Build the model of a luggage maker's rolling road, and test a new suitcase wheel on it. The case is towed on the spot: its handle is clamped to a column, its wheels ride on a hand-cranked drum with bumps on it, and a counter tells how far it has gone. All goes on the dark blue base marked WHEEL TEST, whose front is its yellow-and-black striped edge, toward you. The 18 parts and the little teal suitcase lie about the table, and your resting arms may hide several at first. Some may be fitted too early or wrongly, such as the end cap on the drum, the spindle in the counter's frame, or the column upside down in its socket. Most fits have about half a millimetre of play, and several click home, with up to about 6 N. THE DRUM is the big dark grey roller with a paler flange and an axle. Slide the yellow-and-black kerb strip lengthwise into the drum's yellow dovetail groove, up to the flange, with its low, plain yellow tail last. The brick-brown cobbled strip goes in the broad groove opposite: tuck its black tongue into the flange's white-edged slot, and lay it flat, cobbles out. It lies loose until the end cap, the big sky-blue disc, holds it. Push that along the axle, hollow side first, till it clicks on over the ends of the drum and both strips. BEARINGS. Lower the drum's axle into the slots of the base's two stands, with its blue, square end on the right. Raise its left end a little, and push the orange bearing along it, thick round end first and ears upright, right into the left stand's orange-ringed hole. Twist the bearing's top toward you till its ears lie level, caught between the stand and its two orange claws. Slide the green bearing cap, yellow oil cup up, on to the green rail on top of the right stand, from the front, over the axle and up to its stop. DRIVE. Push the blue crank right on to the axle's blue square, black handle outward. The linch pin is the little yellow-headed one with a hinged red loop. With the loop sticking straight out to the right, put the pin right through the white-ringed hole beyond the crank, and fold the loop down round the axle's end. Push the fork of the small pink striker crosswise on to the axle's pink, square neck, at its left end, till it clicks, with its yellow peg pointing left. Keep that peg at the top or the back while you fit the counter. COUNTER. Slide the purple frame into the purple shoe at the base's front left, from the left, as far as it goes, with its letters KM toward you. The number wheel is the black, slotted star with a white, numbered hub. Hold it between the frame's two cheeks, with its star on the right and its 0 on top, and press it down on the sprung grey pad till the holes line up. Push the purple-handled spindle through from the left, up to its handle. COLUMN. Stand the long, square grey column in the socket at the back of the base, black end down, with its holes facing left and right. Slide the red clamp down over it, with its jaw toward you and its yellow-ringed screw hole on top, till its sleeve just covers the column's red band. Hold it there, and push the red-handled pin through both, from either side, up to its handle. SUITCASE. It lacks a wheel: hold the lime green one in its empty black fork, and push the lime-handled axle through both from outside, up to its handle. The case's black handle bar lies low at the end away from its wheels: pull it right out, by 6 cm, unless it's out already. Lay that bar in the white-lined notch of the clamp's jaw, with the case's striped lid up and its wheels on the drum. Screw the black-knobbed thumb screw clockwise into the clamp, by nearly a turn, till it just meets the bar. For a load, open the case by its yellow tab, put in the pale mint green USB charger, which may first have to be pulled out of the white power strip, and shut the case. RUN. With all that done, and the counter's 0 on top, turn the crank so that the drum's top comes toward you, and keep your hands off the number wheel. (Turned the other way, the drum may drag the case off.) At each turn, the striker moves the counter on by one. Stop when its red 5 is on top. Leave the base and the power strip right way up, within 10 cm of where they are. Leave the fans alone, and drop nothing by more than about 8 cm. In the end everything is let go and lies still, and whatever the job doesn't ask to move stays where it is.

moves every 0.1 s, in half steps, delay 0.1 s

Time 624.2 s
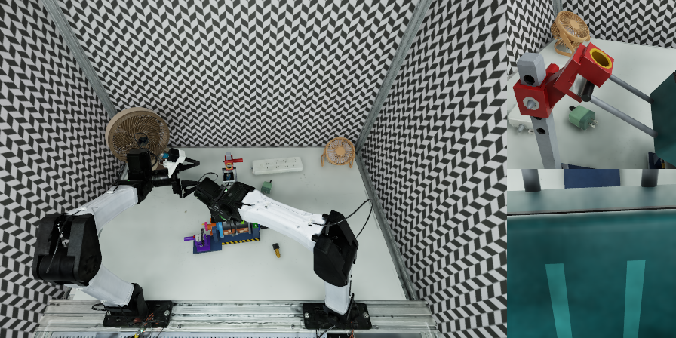C551 R483679346494587548599500511082 L455660371593518531532500405092

R503502506
R503504506
R503506506
R503510506502498498490
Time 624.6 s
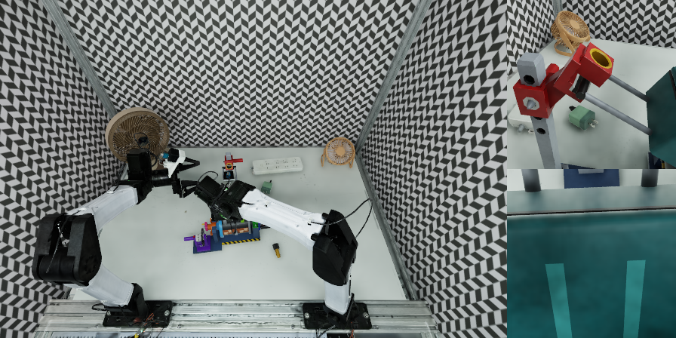C551 R483679347494587549599500511082 L455660371593518531532500405092

R503512506504498497490
R503514506
R505518505
R507516503
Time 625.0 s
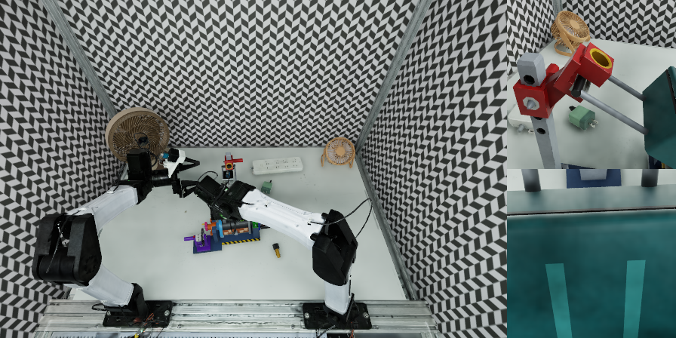C551 R482679348494586550599501512082 L455660371593518531532500405092

R508516501
R508516499
R510516498
R510514498
